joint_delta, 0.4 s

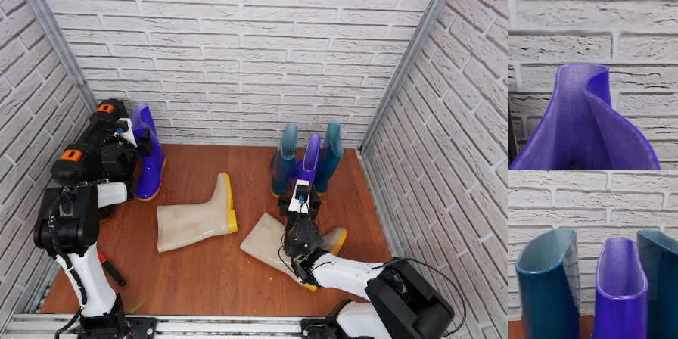R joints 39 76 21 66 48 -11, 338 -199 252, 98 -18 12, -18 -98 6, 67. L joints 5 113 64 55 5 -1, 571 340 241, 100 0 9, -1 -100 1, 54. Camera -111 -42 868, 64 -3 -77, 0 -100 4

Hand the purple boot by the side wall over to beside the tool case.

R471546492563501503499 L500531506540509513460
